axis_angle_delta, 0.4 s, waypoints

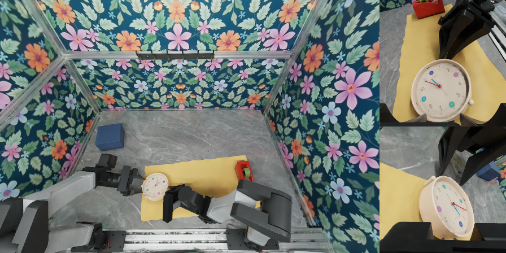R 196 29 37, 42 79 -44, 76 -5 65, 14. L 208 165 48, 3 -84 -54, -98 7 -17, 54. Camera -51 -58 806, 63 -1 -78, -1 -100 0

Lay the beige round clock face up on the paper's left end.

right position: -0.4 1.0 -1.6; rotation: 1.00 0.06 0.06 3.1; gripper: 1.4
left position: -0.4 -0.8 -2.2; rotation: -0.71 -0.32 -0.62 3.1; gripper: 5.4
